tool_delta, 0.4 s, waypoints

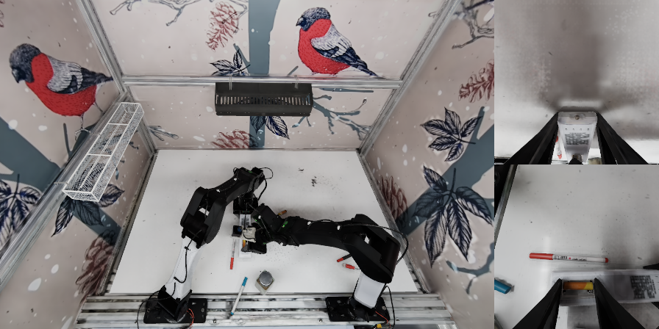R 5 846 311, -63 78 2, 2 -1 100, 42. L 7 869 442, -1 99 -12, 100 1 0, 49. Camera 884, 1 76 64, 100 -2 0

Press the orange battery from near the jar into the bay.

R498503507506499505493 L506506503498503500457
